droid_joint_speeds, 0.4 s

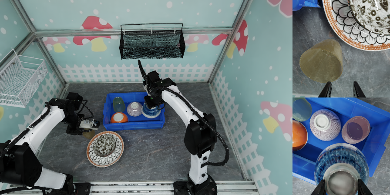R joints 26 109 104 -63 0 0, 399 -104 186, 33 17 -93, 45 -89 0, 47. L joints -8 85 69 -70 -1 83, 261 274 136, 6 1 -100, -100 0 -6, 28. Camera -127 -69 884, 64 0 -77, -1 -100 0

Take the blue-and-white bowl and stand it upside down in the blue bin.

[0.02, -0.01, -0.15, 0.20, 0.03, 0.03, 0.99, 0.02, 0.01, -0.06, 0.10, 0.02, -0.01, 0.69]
